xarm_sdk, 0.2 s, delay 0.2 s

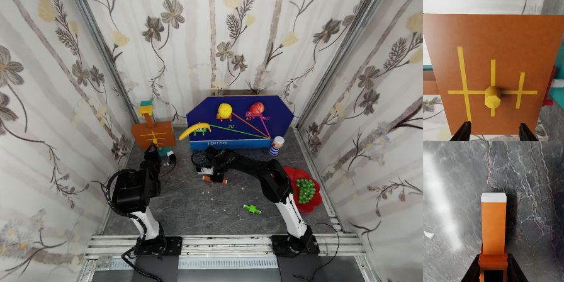R 319 48 27, 3 15 -99, 98 -20 0, 25. L 436 379 156, 99 14 -2, -2 -1 -100, 52. Camera -119 86 912, 63 -2 -78, -1 -100 1
right.set_servo_cartesian([319.3, 47.7, 26.9, -180.0, -8.9, 78.6])
right.set_gripper_position(226)
left.set_servo_cartesian([435.8, 378.9, 155.9, -91.4, -0.2, -81.7])
left.set_gripper_position(463)

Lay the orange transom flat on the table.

right.set_servo_cartesian([335.2, 42.6, 40.9, -194.4, -8.9, 80.9])
right.set_gripper_position(0)
left.set_servo_cartesian([435.7, 378.7, 156.2, -91.4, -0.2, -81.7])
left.set_gripper_position(469)
